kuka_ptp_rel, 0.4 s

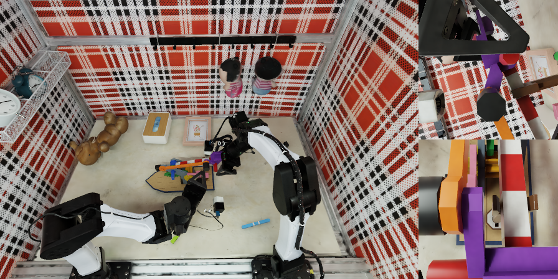R joints 17 108 90 -61 -33 -74, 355 -102 148, 0 57 -82, 100 5 4, 94. L joints -68 96 36 52 -48 100, 269 -34 185, 94 -34 -10, 0 27 -96, 42. Camera -133 -64 879, 64 0 -77, -1 -100 -1

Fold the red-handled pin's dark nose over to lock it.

R: PTP_REL {A1 0.97, A2 0.20, A3 0.75, A4 0.06, A5 0.22, A6 1.13}
R: GRIP(93.6)
L: GRIP(42.4)
